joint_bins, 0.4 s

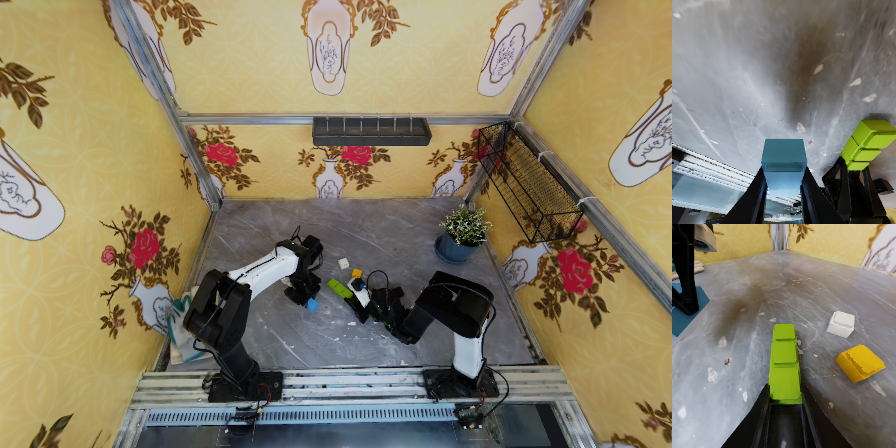R joints 49 112 23 62 0 0, 264 -2 16, 59 68 -44, 75 -66 0, 30. L joints -31 97 65 -60 10 -79, 228 137 66, -13 -13 -98, 75 -67 -1, 31. Camera -133 58 885, 64 -1 -77, -2 -100 0

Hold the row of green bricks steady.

128 128 128 128 128 128 0 120 159 166 125 129 119 0
